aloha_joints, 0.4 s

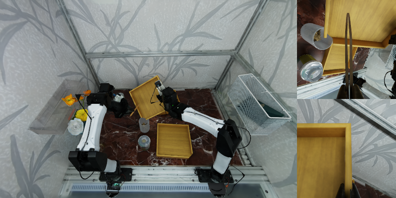R joints 44 105 86 7 36 -23, 460 -1 305, 98 11 -18, 18 -86 48, 9. L joints 1 82 94 -81 41 -32, 280 195 297, 26 -65 -72, 31 -65 69, 8. Camera -125 69 888, 64 4 -76, 2 -100 -3
[0.012, 1.436, 1.645, -1.422, 0.708, -0.559, 0.09, 0.775, 1.828, 1.506, 0.127, 0.635, -0.396, 0.09]

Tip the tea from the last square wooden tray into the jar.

[0.012, 1.436, 1.645, -1.423, 0.708, -0.559, 0.00, 0.692, 1.870, 1.710, -0.124, 0.550, -0.303, 0.00]
